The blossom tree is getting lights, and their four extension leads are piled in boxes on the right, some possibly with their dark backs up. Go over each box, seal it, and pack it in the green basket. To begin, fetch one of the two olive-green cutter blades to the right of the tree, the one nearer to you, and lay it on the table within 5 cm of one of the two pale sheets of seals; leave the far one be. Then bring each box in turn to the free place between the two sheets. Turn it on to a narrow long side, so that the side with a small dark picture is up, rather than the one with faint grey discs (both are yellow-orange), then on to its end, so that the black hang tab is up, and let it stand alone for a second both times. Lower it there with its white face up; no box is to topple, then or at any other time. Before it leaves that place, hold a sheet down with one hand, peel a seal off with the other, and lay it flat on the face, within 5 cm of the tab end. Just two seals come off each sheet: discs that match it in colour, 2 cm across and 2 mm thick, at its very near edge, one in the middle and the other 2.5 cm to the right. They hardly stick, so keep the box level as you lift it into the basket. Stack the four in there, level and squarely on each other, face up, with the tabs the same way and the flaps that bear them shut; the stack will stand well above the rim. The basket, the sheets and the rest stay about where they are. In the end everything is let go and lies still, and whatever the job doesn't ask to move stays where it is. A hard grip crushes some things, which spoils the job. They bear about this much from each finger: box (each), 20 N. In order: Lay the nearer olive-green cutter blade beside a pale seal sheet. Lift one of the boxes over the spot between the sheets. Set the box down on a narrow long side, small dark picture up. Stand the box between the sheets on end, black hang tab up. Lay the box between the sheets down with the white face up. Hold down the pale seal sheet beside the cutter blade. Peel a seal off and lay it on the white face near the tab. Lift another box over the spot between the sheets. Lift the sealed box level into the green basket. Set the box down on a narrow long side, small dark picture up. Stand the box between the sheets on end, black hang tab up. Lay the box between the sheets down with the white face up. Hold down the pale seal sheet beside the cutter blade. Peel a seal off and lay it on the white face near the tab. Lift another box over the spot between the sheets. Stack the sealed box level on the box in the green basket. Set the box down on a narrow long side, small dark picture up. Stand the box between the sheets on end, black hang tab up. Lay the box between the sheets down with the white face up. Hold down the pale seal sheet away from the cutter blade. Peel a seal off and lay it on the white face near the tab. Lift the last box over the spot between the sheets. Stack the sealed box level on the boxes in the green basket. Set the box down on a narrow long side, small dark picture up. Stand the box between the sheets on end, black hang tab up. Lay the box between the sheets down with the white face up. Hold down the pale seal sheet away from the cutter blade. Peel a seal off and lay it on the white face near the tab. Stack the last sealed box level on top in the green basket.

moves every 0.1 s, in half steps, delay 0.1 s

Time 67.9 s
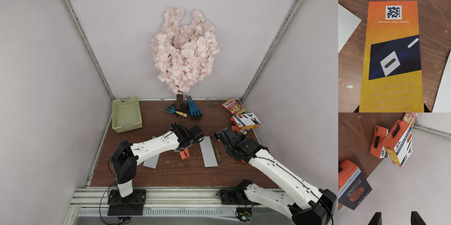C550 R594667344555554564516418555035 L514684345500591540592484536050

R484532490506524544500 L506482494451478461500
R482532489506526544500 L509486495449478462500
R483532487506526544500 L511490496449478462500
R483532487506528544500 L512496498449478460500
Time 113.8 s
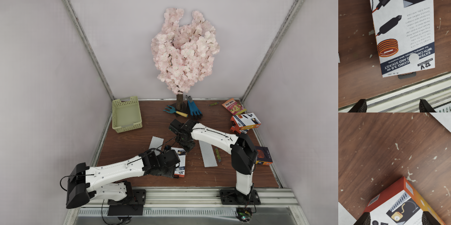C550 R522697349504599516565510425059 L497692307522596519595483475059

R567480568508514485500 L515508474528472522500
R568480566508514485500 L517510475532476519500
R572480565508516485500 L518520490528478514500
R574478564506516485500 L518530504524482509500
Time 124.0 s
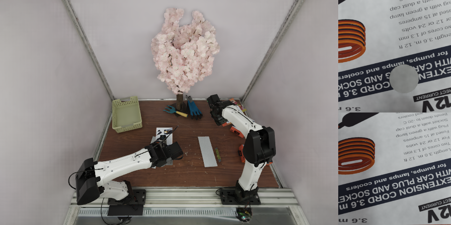C550 R581683388536585538538524411039 L489686326501591541600500498039

R408490484517476526500 L450482552496500501500
R409488480517476526500 L453486556498502501500
R410488477518476528500 L456488559499502498500
R412488476518476528500 L459490562
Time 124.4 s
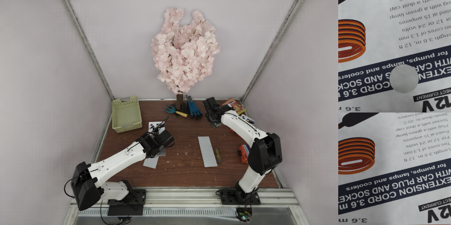C550 R568679384523584549545535418039 L478683335496592540600503504039

R411486473516474528500 L464488569502504493500
R411484473516472528500 L465486573504504492500
R412484470516472528500 L470486575506504492500
R413484466516472528500 L471490577506504494500
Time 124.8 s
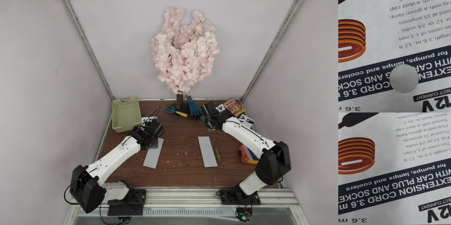C550 R556675377508581558550547427039 L468681345494592539600503508039

R415482465516472530500 L471496577504504494500
R415482461515470531500 L468494580504502494500
R417480460515470531500 L466492583506502492500
R422480461512472530500 L467490585506502492500
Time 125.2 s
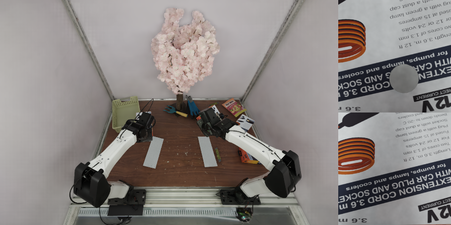C550 R546671369491577563554557438039 L459680355492592539599503512039

R427480463511472528500 L465492585508502493500
R441486473510478524500 L466492587508502493500
R450492483506482519500 L464494588508502493500
R463498496505486515500 L462496588508502493500
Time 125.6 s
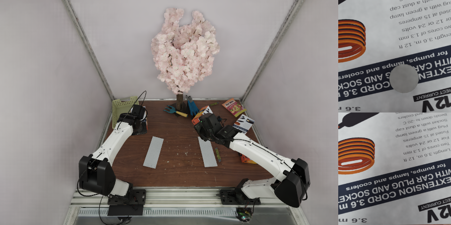C550 R538667362477572565554565447039 L451679365491592539599503516039

R469502502504490511500 L462498588508502493500
R476506504501492510500 L462502588508502493500
R476504504501492508500 L460502589508502493500
R477504506503492508500 L458504590509500495500
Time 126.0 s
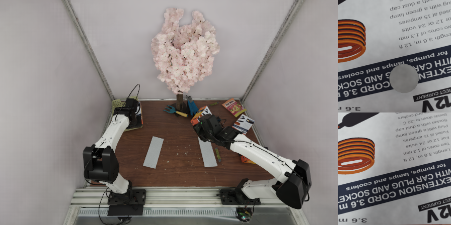C550 R537667361475571566553567448039 L442679376491592538598502519039

R478504505503492508500 L458504590509500495500
R480504504503492508500 L458504590509500495500
R484502503501494504500 L456504590509500495500
R491500503 L454504589509500495500
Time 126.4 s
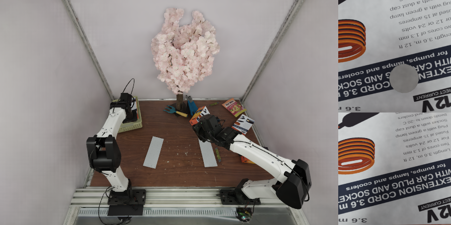C550 R535667361471570565552569450039 L433680388489592539597502522039

R495500504 L452508585508500493500
R499504503 L452510583506500494500
R501504502 L453514581504500494500
R501506502 L461524572504500494500
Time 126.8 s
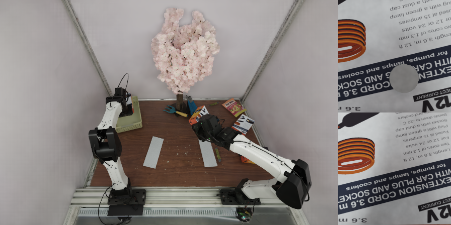C550 R534667362469569566552570451039 L424679400488590541597501526039

R501506502 L468536561503500495500
L480558542502502493500
L489572535503504495500
L497588528504504494500
